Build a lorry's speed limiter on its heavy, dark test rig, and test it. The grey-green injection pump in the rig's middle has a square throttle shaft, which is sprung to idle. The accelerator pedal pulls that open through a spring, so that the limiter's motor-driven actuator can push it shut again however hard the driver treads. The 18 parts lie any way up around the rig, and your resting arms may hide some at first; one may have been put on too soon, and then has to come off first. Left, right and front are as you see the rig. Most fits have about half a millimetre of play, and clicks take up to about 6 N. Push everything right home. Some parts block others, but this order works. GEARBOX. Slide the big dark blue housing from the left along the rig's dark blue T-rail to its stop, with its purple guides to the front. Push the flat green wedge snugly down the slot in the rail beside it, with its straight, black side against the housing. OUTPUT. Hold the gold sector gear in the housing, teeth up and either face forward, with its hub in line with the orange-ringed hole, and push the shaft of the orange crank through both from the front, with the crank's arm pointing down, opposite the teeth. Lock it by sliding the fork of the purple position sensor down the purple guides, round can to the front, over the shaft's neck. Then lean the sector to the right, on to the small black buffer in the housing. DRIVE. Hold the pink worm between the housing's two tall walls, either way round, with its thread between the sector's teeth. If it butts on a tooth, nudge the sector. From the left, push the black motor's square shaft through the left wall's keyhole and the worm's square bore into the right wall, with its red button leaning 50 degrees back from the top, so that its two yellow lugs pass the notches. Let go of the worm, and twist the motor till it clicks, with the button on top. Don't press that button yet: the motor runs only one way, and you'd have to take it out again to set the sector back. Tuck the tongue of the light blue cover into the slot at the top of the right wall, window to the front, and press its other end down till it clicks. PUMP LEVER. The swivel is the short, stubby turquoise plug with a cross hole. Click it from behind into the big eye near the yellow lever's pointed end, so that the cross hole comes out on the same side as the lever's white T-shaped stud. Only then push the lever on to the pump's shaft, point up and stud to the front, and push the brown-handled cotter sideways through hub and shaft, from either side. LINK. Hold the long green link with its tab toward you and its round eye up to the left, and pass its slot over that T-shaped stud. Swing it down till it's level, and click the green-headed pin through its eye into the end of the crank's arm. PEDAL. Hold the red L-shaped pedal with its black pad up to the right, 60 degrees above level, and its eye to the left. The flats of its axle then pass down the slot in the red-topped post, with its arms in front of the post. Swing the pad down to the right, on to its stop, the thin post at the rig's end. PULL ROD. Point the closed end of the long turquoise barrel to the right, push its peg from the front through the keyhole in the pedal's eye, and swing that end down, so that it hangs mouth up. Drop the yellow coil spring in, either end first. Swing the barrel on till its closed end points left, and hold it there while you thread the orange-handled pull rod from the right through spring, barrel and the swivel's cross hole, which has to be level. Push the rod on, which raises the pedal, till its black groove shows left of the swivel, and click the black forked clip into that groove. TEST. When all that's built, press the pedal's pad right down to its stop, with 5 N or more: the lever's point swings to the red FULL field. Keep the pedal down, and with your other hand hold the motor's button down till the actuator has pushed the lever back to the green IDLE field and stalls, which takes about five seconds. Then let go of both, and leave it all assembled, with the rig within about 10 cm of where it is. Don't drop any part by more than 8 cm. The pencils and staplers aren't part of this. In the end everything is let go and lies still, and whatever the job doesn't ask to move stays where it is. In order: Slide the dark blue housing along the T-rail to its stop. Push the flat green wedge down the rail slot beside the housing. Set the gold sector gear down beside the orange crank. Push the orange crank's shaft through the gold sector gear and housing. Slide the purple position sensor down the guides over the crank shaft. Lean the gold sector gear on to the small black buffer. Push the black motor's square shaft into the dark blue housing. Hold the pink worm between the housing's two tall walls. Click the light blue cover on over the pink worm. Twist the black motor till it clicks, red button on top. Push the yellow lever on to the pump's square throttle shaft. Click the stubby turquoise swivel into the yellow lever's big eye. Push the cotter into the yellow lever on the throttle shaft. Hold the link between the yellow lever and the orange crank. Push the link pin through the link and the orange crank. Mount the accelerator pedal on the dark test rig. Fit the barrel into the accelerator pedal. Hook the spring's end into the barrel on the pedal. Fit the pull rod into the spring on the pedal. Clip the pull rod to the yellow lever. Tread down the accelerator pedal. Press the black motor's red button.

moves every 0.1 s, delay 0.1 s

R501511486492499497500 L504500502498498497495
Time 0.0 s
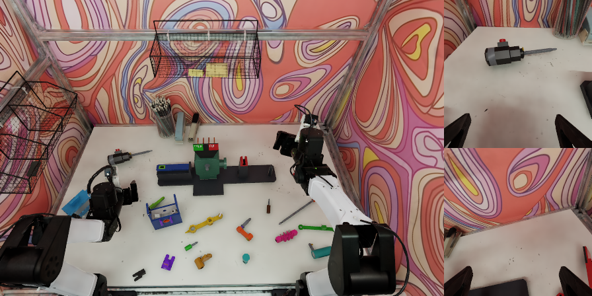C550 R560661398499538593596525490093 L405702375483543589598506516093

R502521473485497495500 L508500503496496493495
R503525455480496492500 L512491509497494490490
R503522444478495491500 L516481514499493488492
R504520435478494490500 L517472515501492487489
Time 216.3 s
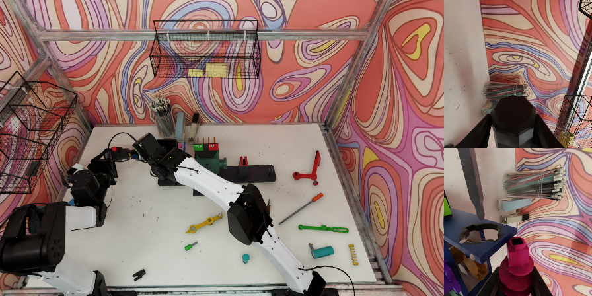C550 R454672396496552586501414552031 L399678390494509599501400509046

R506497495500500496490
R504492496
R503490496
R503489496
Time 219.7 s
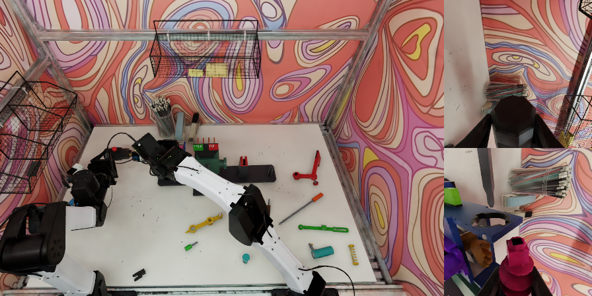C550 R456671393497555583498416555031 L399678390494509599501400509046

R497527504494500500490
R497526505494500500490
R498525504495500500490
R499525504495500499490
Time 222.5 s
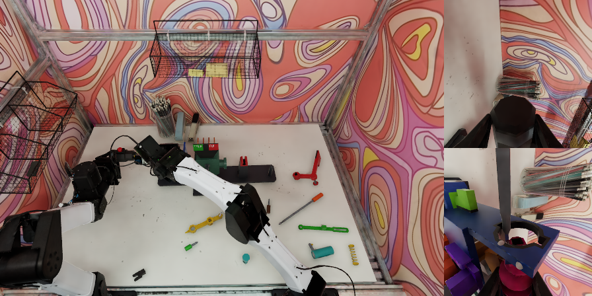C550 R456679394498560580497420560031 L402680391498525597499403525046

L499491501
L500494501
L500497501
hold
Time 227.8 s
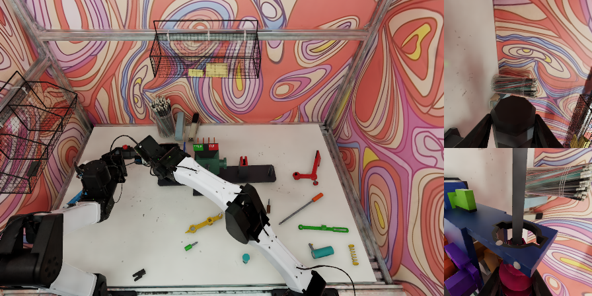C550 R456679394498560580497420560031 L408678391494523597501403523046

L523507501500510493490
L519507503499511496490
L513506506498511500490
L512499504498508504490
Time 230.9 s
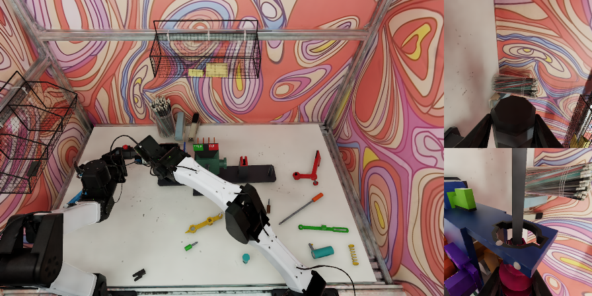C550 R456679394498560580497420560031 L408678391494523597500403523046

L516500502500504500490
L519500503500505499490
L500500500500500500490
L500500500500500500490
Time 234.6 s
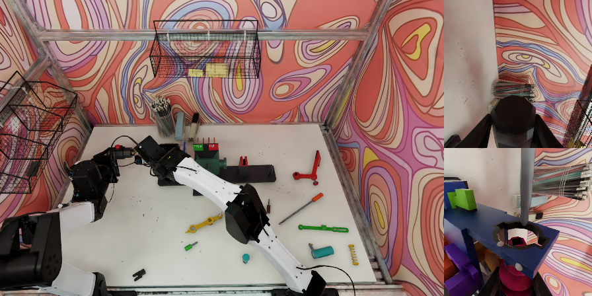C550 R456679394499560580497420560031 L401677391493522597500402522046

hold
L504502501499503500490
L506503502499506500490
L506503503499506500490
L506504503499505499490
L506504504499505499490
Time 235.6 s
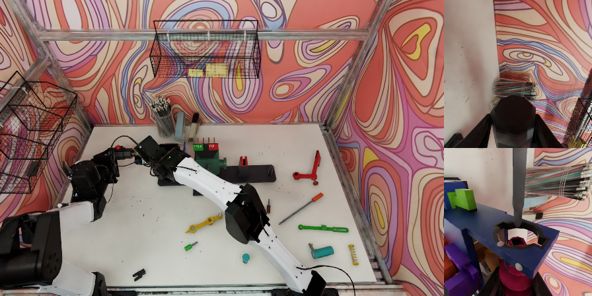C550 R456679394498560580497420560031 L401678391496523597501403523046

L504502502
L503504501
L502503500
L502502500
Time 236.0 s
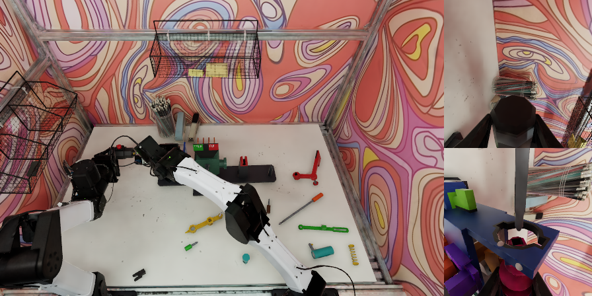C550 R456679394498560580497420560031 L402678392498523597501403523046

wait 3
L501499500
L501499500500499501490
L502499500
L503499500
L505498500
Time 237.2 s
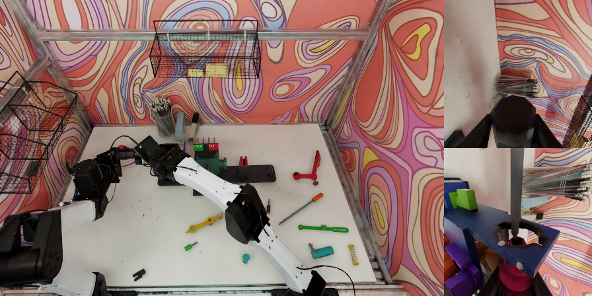C550 R456679394498560580497420560031 L404679392498524597501403524046

L507498500
L506498500
L508498500
L500500500
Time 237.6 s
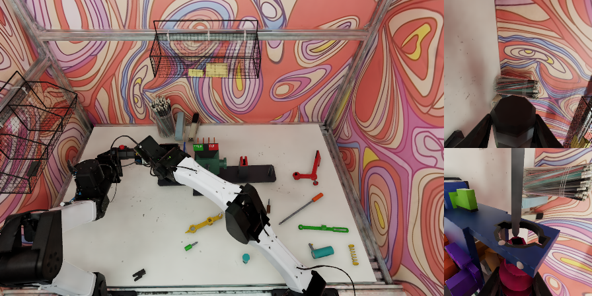C550 R456679394498560580497420560031 L404679392497524597501403524046

L500500500500500500490
hold
hold
L499500500
L497500500
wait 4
L499500500
L497500500500502500490
L495500500
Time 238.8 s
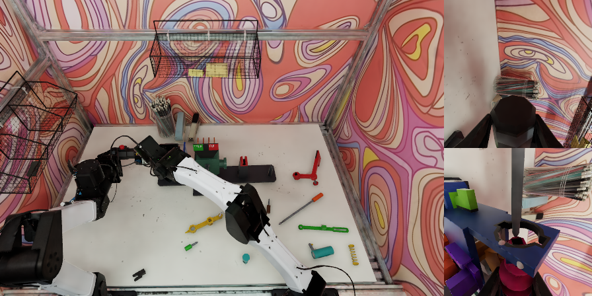C550 R456679394498560580497420560031 L404679392497524597501403524046

L494499500
L495499500
L495500500500499501490
L496500500
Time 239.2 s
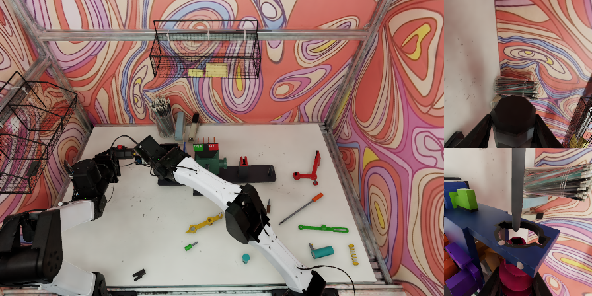C550 R456679394498560580497420560031 L402679392498524597501403524046

L497501500
L497500500
L497500499
L497500499
L497500500
L498500499
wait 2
L501499499500500500490
L503498498
L503497497501501499490
L504495496
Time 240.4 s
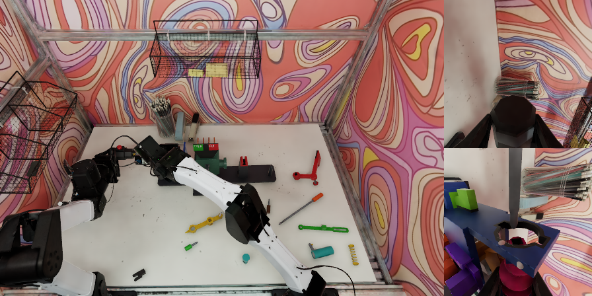C550 R456679394498560580497420560031 L402679392498524597501403524046

L504494496
L504493495
L504493495
L504495496
L504497496
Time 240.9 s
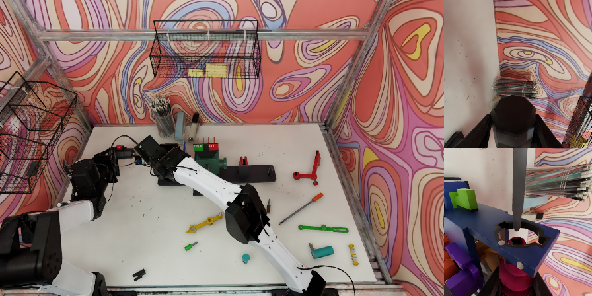C550 R456679394498560580497420560031 L402678391498524597501403524046

L504498496
L504498496
L504498496
L503498497
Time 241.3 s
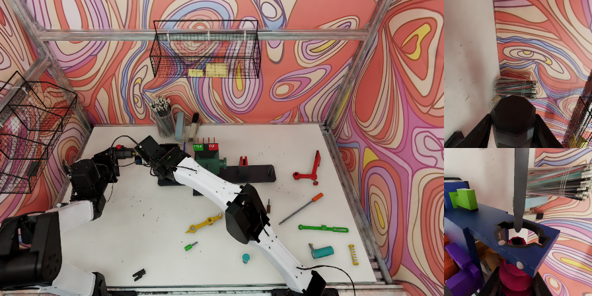C550 R456679394498560580497420560031 L402678391498524597501403524046

L502501497
L501503498
L501503499
hold
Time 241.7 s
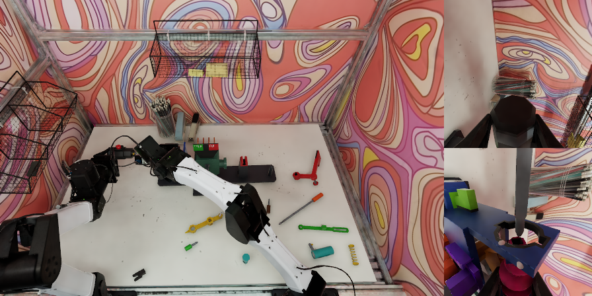C550 R456679394498560580497420560031 L402677391498523597501403523046

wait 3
L500500500501499501490
L502500500
L504500500
L504498501
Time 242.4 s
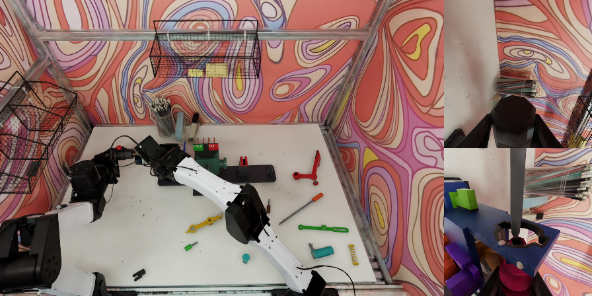C550 R456679394498560580497420560031 L403678390498524597501403524046

L502497501
L502497501
L503497501
L504497501
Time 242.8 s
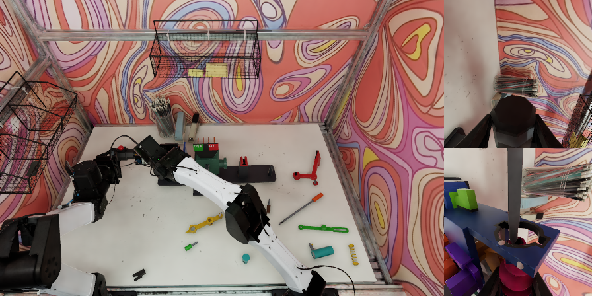C550 R456679394498560580497420560031 L404678390497524597501403524046

L504497501
L504497501501501500490
L504497501
L502497501
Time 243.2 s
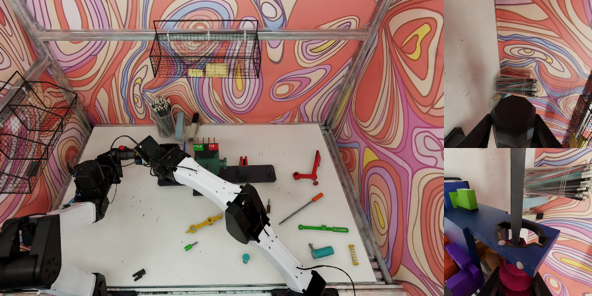C550 R456679394498560580497420560031 L405678390497524597501403524046

L501497501
L500497501
L500497501
L500497501
L501497501
L501497501
L500497501
L500497501
L501497501
L501497501
L501497501
L500497501
L500498501
L501498501
L501498501
L501497501
L500498501
L501498500
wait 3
L501499501
L502499501501499500490
L503499501
L505499501
L506500502
L506500502
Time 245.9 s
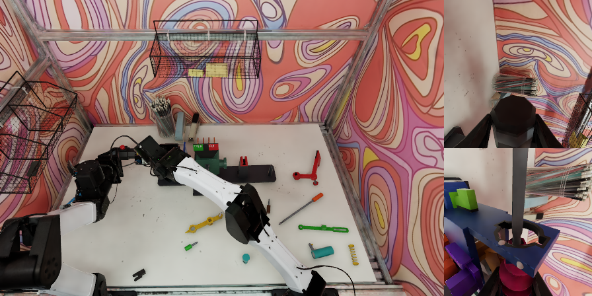C550 R456679394498560580497420560031 L406677391497523597502403523046

L506501502
L506501503
L507502503
L509502503
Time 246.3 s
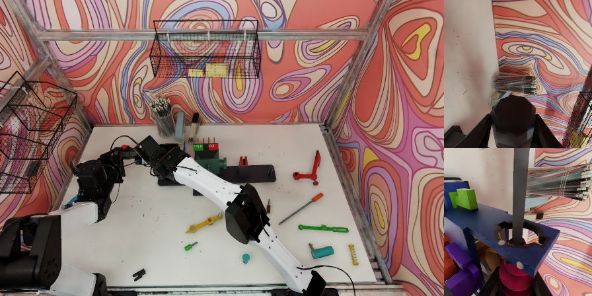C550 R456679394498560580497420560031 L407677391497523597502403523046

L508502503
L509502503
L500500500500500500490
hold
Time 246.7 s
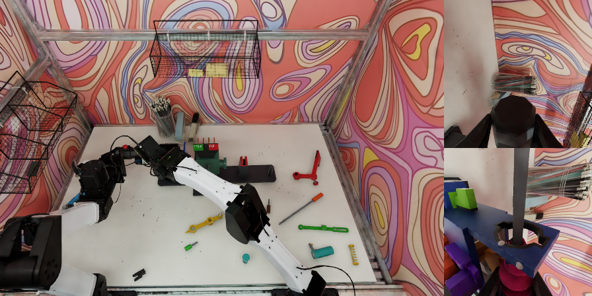C550 R456679394498560580497420560031 L408677391496523597503403523046

hold
hold
L501500500
L499500500
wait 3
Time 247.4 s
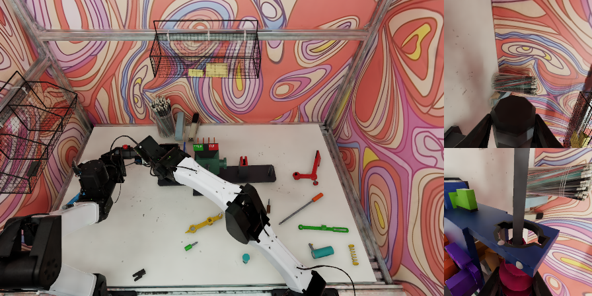C550 R456679394498560580497420560031 L408677391496523597503403523046

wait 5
L510505502500502495490
L519509503500504491490
L515509506499505494490
L514508508498508498490
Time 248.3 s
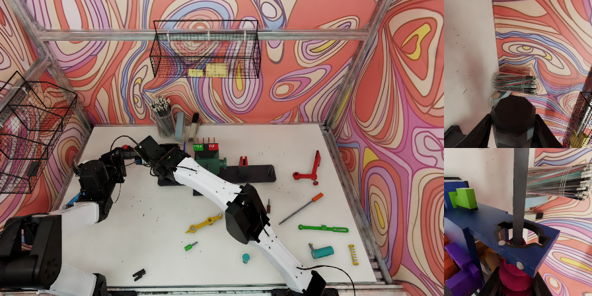C550 R456679394498560580497420560031 L408678391497523597501403523046

L513501506499505502490
L512496504499502505490
L512494499500498503490
L513493494501495501490
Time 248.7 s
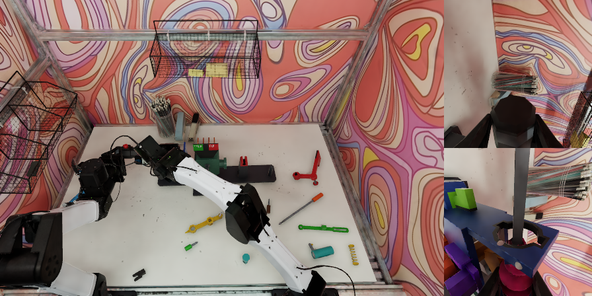C550 R456679394498560580497420560031 L408677392497523597502403523046

L516498494502498496490
L519503495503502492490
L520508499502507490490
L520511503501511491490
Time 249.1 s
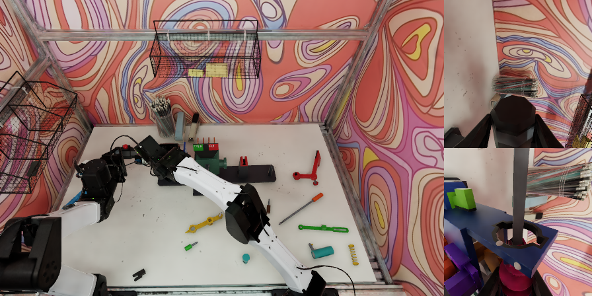C550 R456679394498560580497420560031 L408677391492524597502403524046

L517509507500512495490
L515507509499512499490
L514499506499508502490
L513493503500504505490
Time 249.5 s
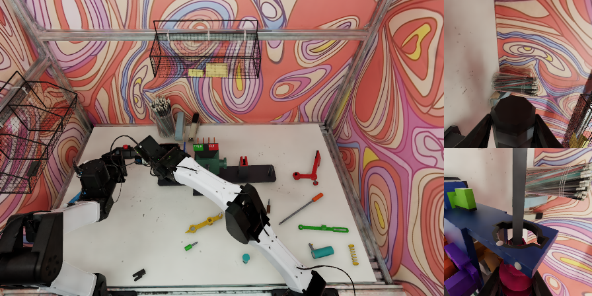C550 R456679394498560580497420560031 L408678392497523597500403523046

L512496500501501501490
L510500497501499497490
L508502497501499497490
L507503497
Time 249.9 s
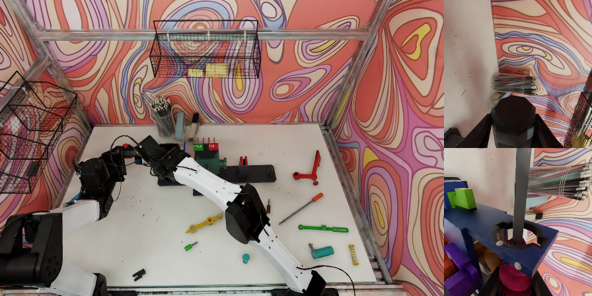C550 R456679394498560580497420560031 L408677392496523597503403523046

L507503497
L507503497
L507503497
L507502497
L507503497
L507502498
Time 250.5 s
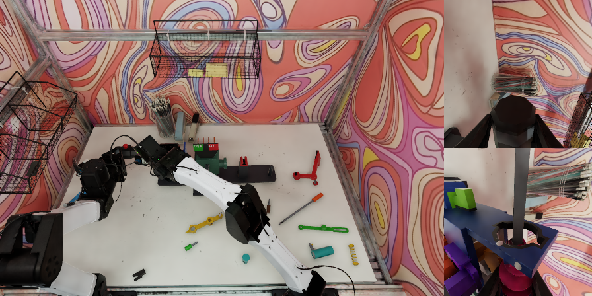C550 R456679394498560580497420560031 L408677392495523597502403523046

L507501499
L506500500
L506500501
L506500501
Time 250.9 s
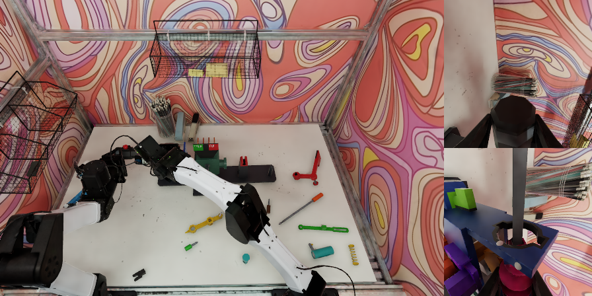C550 R456679394498560580497420560031 L408678391494523597500403523046

L509500501
L512500501
L515500502500503500490
L517500502500504499490
L520500503500505499490
L522500504499506499490
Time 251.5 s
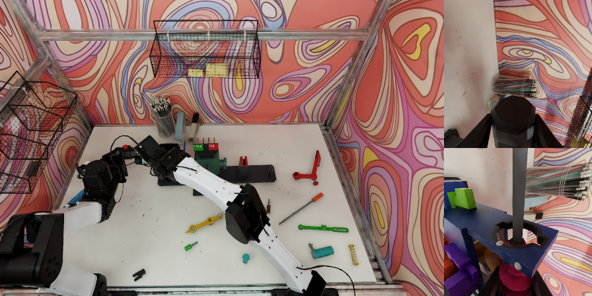C550 R456679394498560580497420560031 L408678391492523597500403523046

L500500500500500500490
hold
hold
hold
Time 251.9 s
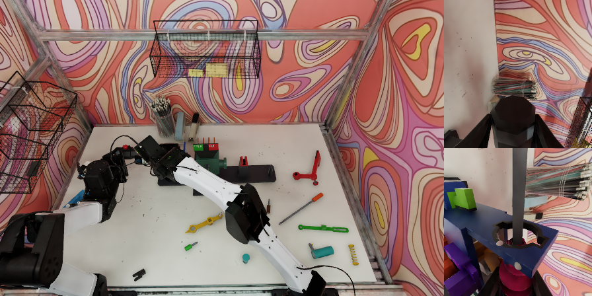C550 R456679394498560580497420560031 L408678391490523597500403523046

L501500500
L499500500
hold
hold
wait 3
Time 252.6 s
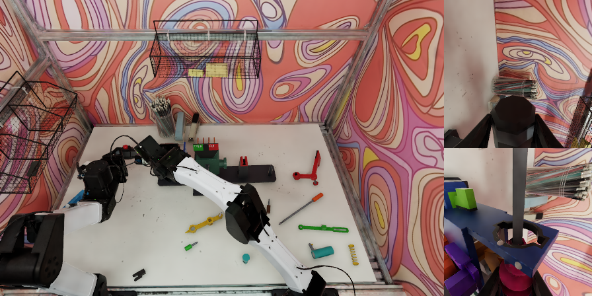C550 R456679394498560580497420560031 L408678391491523597500403523046

hold
hold
hold
L498500500
